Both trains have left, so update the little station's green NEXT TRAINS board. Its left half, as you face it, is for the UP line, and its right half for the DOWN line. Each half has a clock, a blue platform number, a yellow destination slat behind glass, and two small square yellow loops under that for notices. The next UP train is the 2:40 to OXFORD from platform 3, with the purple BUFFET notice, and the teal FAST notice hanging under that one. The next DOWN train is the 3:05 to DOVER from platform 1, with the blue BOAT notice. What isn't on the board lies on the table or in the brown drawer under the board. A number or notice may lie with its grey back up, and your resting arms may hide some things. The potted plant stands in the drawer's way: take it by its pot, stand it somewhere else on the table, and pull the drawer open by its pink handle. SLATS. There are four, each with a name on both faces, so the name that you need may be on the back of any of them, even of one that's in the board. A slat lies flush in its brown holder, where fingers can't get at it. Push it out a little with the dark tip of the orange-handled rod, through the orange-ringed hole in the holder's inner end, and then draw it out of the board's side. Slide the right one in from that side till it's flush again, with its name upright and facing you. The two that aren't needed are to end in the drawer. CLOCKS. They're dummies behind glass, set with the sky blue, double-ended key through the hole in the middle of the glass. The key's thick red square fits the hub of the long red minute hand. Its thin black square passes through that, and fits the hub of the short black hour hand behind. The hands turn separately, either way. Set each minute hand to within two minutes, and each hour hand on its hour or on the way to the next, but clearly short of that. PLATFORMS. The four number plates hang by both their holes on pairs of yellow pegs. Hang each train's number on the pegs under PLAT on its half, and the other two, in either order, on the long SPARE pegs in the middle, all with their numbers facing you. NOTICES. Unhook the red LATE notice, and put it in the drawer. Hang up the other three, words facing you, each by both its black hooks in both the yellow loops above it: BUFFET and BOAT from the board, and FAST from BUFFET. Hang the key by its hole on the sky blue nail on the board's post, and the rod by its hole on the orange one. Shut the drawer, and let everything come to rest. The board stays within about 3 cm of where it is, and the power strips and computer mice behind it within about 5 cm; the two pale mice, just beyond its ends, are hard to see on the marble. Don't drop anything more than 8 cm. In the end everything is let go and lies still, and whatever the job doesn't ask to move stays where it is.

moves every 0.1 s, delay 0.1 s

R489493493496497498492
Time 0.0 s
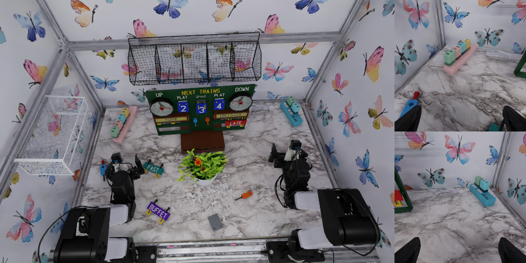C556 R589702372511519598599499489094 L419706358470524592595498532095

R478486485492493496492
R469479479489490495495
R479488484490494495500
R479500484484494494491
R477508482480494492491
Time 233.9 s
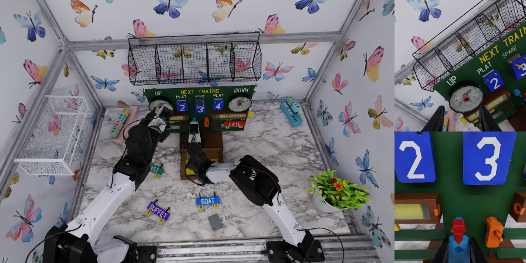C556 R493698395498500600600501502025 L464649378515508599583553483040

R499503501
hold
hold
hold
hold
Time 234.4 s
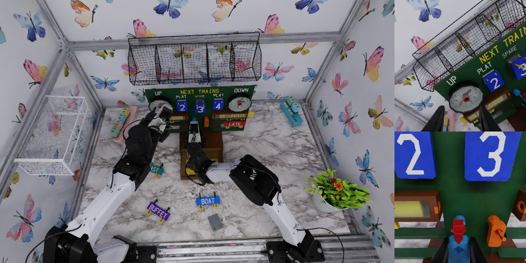C556 R493699396497501600600501503025 L464649378515508599583553483040

R501500503
R501500505
R500500508
R500500509
R500501508
R500501507
R500501508
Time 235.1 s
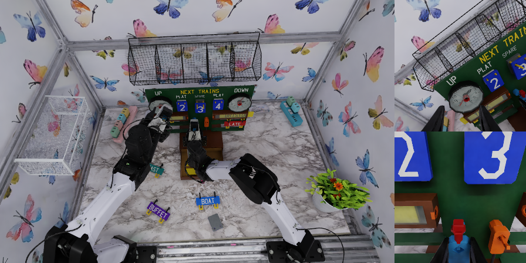C556 R493699399497501600600502503025 L464649378515508599583553483040

R499501508
R500501509
R500501509
R500501506
R500501503
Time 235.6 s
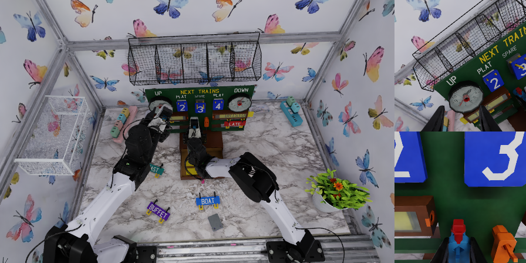C556 R493700402497501600600502503025 L464649378515508599583553483040

hold
hold
hold
R499500500501500500514
R499500500501500500512
R500500500501500500509
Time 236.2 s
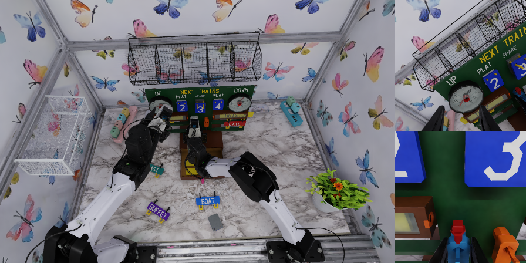C556 R493700403497501600600501503032 L464649378515508599583553483040

R500498500
R500497500
R500497500
R499497491
R498498482
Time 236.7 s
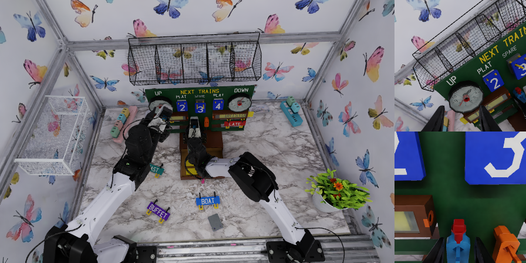C556 R493700403497501600600502503037 L464649378515508599583553483040

R500500482
R500498479
R500489480
R503485481
R504480482502502502500
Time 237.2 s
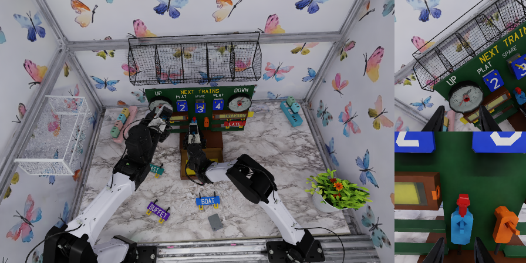C556 R492706397495503600600499505037 L464649378515508599583553483040

R504476484502502503500
R504475486503502503500
R504477486503502503500
R504480486502502503500
R504481487502502502500
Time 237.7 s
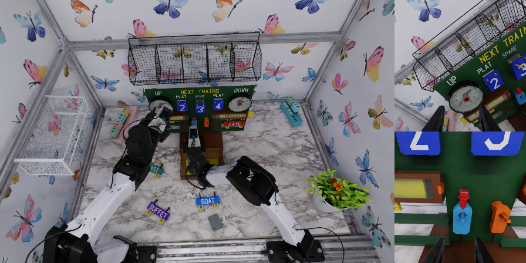C556 R492705393495503600600499505037 L464649378515508599583553483040

R504480490502502502500
R505479493502502503500
R505480495502502503500
R505480495502502502500
R504481495502502502500
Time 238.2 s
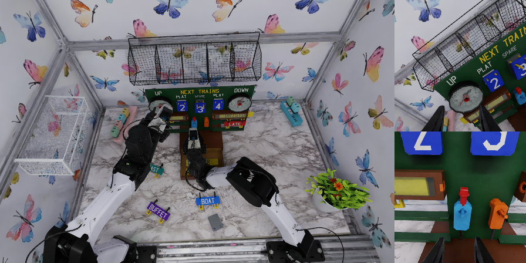C556 R492705391495503600600499505037 L464649378515508599583553483040

R504481495502502502500
R503483496502501502500
R501490497
R501498498
R500504499
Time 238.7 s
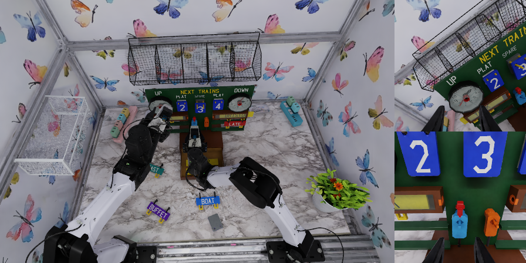C556 R493699390497500600600502503037 L464649378515508599583553483040

R500505500
R499503500
R499502500
R499503500
R500503500
R500502500
R499502500
R499502500
R506479500500500500517
R512455500500500500517
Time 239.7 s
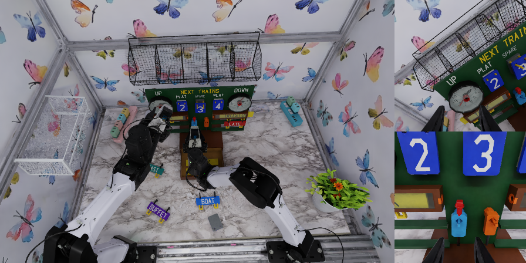C556 R493699390497500600600501503041 L464649378515508599583553483040

R517432499500500500521
R519416499502500501513
R518431509501500500507
R514455519
R506485522497499496500
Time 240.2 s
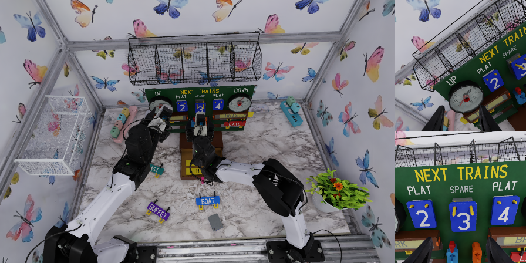C556 R499672390498496600600506502065 L464649378515508599583553483040

R501500519496498495500
R498504514497498496500
R496503511498498497500
R496503510
R497505510
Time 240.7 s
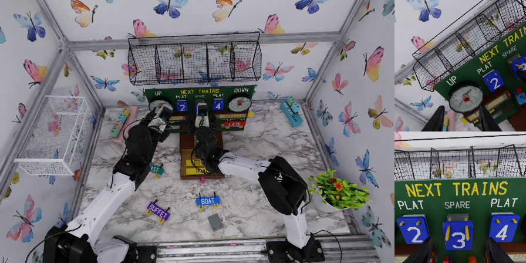C556 R500669394498498600600503502065 L464649378515508599583553483040

R497507509
R498507509
R498509508
R498509508
R498509508
R498509508
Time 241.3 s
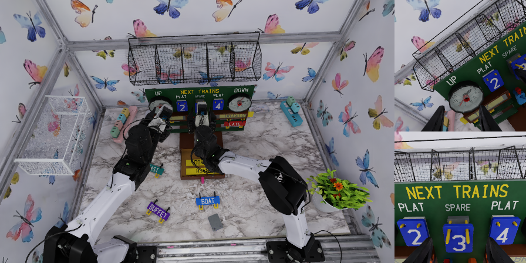C556 R500668395497498600600503503065 L464649378515508599583553483040

R498508506
R498505504
hold
R499498500
hold
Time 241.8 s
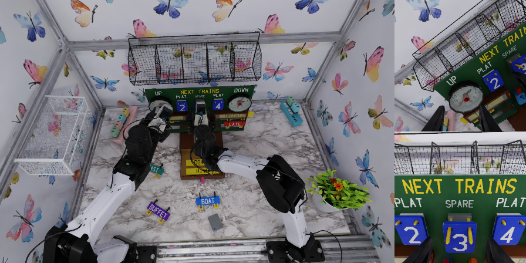C556 R500671397497500600600501503065 L464649378515508599583553483040

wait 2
R501499502
R501499504
R501499506
R500500507
R500502508
R499503508
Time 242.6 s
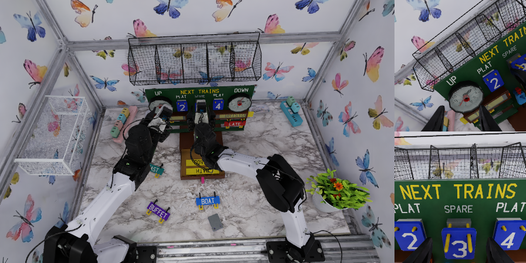C556 R500669398497499600600502503065 L464649378515508599583553483040

R500503506
R500502507
R500502507
R499502506
R499502504
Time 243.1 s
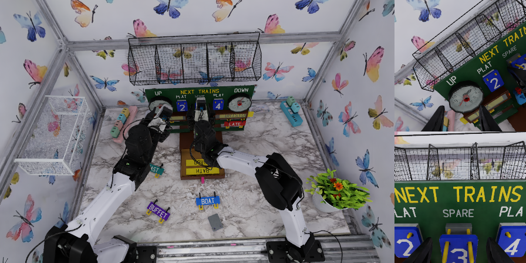C556 R500669401497499600600502503065 L464649378515508599583553483040

R499503502
R499502501
R500502501
R500502501
hold
hold
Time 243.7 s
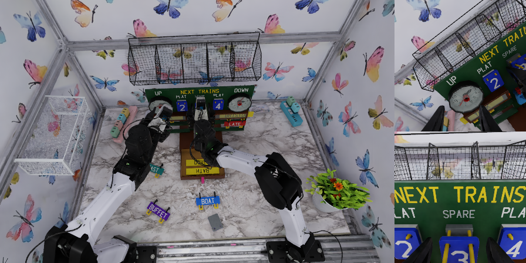C556 R500670402497499600600501503065 L464649378515508599583553483040

hold
hold
hold
R500500500500501500466
R500500500500501500466
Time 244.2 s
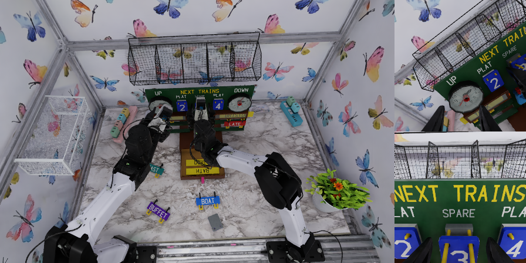C556 R500670402497500600600501503057 L464649378515508599583553483040

R500500500500501500482
R501500499500501500489
R501500499500501500489
R500500499500500500489
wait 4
R500500495
R499500490
R500500484
R501500479
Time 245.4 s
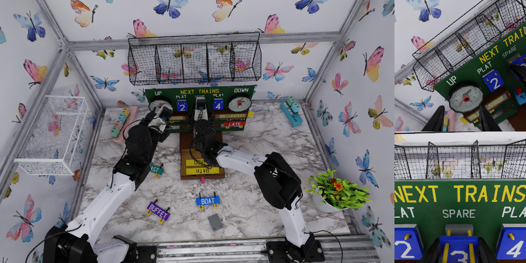C556 R500670402497499600600502503043 L464649378515508599583553483040

R501500470 L509509508500497493507
R502500465 L518519515500494486507
R502500472 L517519514500495486500
R516499479 L517524515499495485508
R534491485 L512517514501494483508
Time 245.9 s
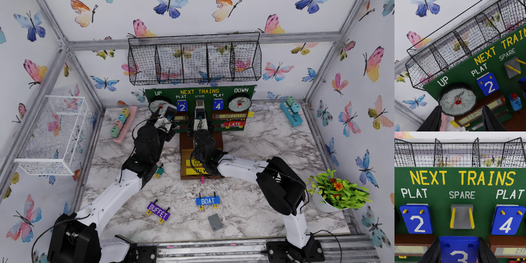C556 R499674392496501600600499504043 L469654381513507599587547485048

R548483485502502503490 L514514516502492481500
R537474491505501505490 L511512512501494485500
R534472492506500506490 L513513511501495485506
R534478490505498506490 L512511513503494483506
R542485487504497504490 L515515515503494481500
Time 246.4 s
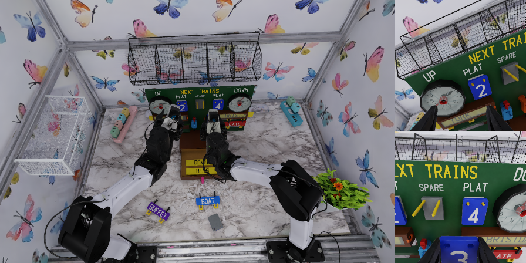C556 R513674389499503600600497501043 L472660385507505600594532492058

R533482491504498504490 L513513513502495485500
R532479491505497505490 L514509512503495484500
R530480490505496505490 L513504513504495483500
R534485488504496504490 L515505514504495482500
R532483491505497505490 L514507513504496484500
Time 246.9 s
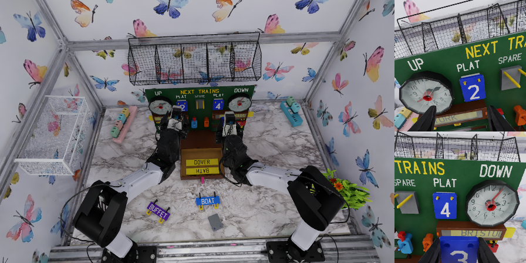C556 R528674386499504600600497501043 L476668390501503600599517498059

R518483493505497505490 L511504515503496487500
R505485494505497504490 L509501518503497489500
R499486495504497504490 L507499519503497491500
R500487495504498504490 L507501516502498492500
R501487495504498504490 L507504513501499494500
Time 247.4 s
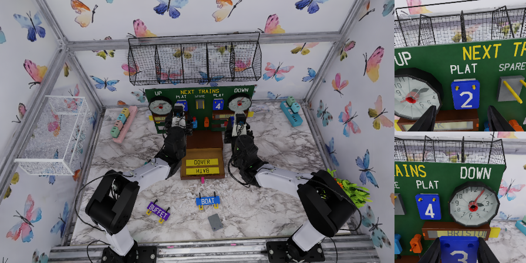C556 R534673386499503600600498501043 L479670395498500600600505502059

R501487495504498504490 L506504512501499495500
R501488495503498503490 L505503512501499496500
R501491497503499503490 L504502513501499497500
R500495499 L502502513
L501502512
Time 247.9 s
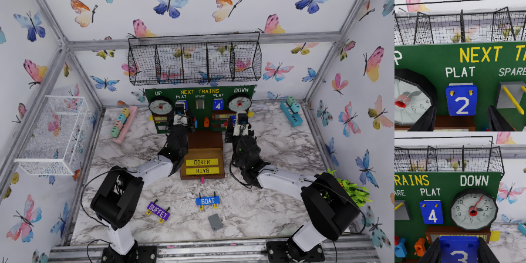C556 R534669385497500600600501503043 L480670398497499600600502503059

R500503500 L502503510
R500503500 L503504507
R500503500 L504504506
R500502500 L504505506
R500502501 L504505506
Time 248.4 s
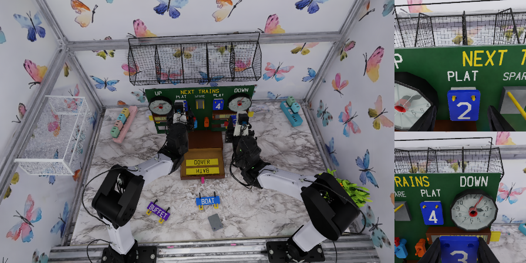C556 R534669385497499600600502503043 L479670399496499600600502504059

R500502501 L503504504
L501502502
hold
hold
hold
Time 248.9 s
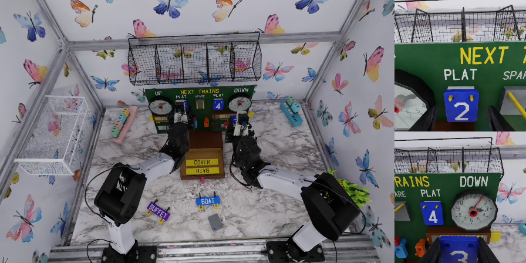C556 R534669385497499600600502503043 L480671400496499600600500504059

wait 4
L500500502
L500500504
L499500506
L498501506
L499501507
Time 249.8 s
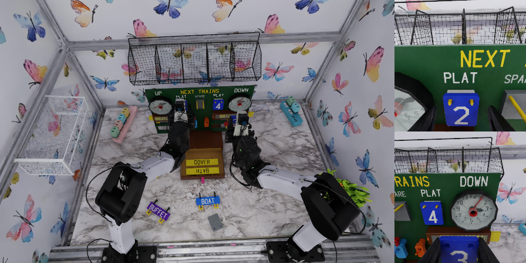C556 R534669385497499600600502503043 L480671402496499600600500504059

L500502508
L501502506
L501503506
L501504507
L502504506
